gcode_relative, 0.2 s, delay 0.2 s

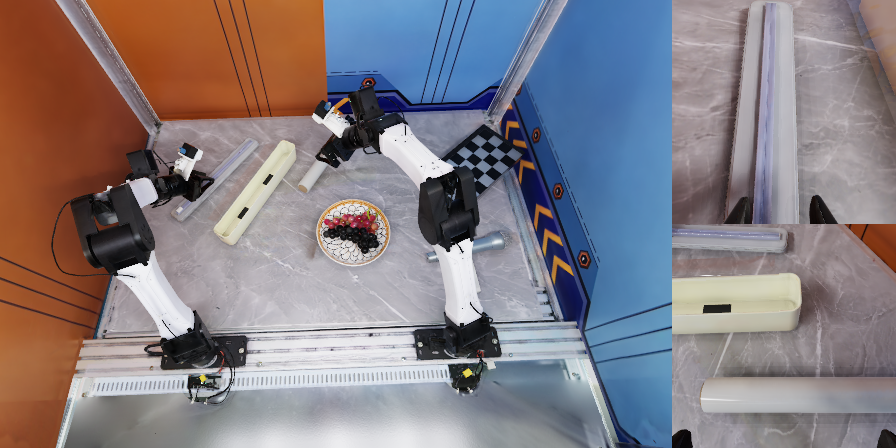R 514 -10 148, 37 63 -68, 85 -52 -1, 94. L 485 356 52, 62 -50 -61, -60 -80 5, 33. Camera -130 -19 900, 47 0 -88, -3 -100 -1

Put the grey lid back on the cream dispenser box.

T1 G91 G1 X0.0 Y0.0 Z0.0 A0.0 B0.0 C0.0 S95.0
T2 G91 G1 X0.1 Y-0.1 Z0.5 A0.0 B0.0 C0.0 S32.8
